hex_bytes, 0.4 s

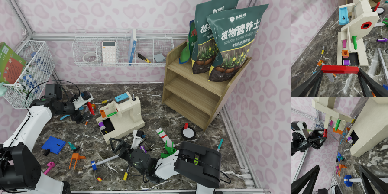R -144 750 343, -72 15 68, 32 94 14, 94. L -294 684 492, 57 69 44, 49 15 -86, 78. Camera 879, -1 77 64, 100 1 0

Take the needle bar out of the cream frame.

80080080080080080000055A7BE8847834DE924982
